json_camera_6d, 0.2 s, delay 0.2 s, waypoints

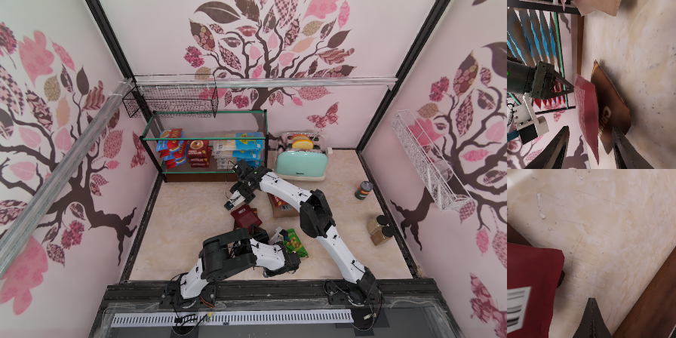R -82 143 945, -47 52 71, -69 -72 7, 0. L 5 260 859, -35 -49 79, 14 81 57, 46. Camera 883, -1 -64 -77
{"right": {"position": [-0.082, 0.143, 0.945], "rotation": [-0.546, 0.458, -0.701, -0.691, -0.719, 0.069], "gripper": 0.000}, "left": {"position": [0.005, 0.260, 0.859], "rotation": [0.925, -0.313, 0.217, 0.141, 0.811, 0.568], "gripper": 0.046}}

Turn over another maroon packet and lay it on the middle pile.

{"right": {"position": [-0.079, 0.161, 0.960], "rotation": [-0.547, 0.465, -0.696, -0.684, -0.728, 0.052], "gripper": 0.000}, "left": {"position": [0.004, 0.241, 0.862], "rotation": [0.925, -0.329, 0.189, 0.172, 0.808, 0.563], "gripper": 0.047}}
